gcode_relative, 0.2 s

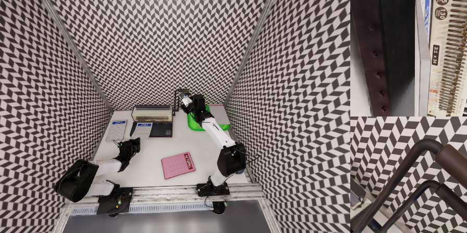R 487 -156 330, 88 37 -29, 47 -76 45, 55. L 340 196 96, 91 -18 -37, 38 -2 93, 2. Camera -126 -61 883, 65 -3 -76, -5 -100 0

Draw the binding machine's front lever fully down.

T1 G91 G1 X39.4 Y0.9 Z6.4 A-19.8 B-6.4 C8.8 S55.1
T2 G91 G1 X-0.7 Y0.1 Z-1.0 A0.0 B0.3 C-0.2 S0.0
